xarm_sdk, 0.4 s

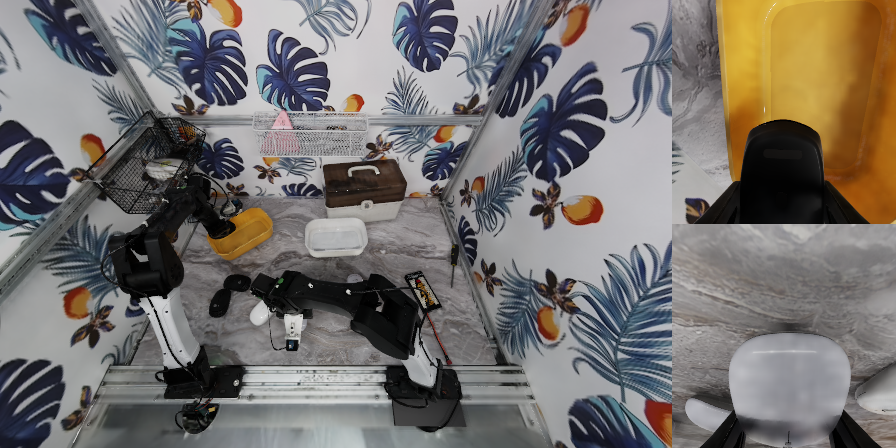R 191 57 51, 18 0 -98, 0 100 0, 55. L 480 377 108, 28 4 -96, -72 -65 -24, 57. Camera -56 -62 796, 63 0 -78, 0 -100 0
right.set_servo_cartesian([191.2, 57.3, 51.3, 180.0, 10.4, 180.0])
right.set_gripper_position(499)
left.set_servo_cartesian([479.8, 377.0, 107.8, -166.1, -8.6, -49.9])
left.set_gripper_position(524)

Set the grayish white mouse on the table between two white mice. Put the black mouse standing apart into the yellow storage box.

right.set_servo_cartesian([191.0, 57.3, 51.2, 180.0, 10.3, 179.9])
right.set_gripper_position(132)
left.set_servo_cartesian([489.4, 379.6, 102.0, -164.6, -8.5, -51.7])
left.set_gripper_position(156)
